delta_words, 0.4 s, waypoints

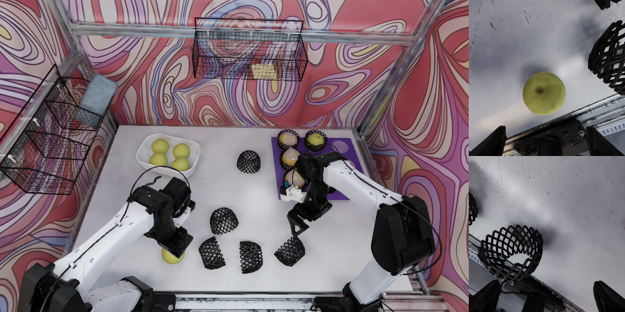R 244 777 343, -8 96 -28, 75 24 62, 95. L -167 767 277, 0 100 -1, 86 0 -52, 81. Camera 886, 2 78 62, 100 -3 0

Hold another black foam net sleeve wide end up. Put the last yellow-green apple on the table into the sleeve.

R left 13 up 14 near 40 tipnear 5 open 1 L right 0 tipaway 0 close 1
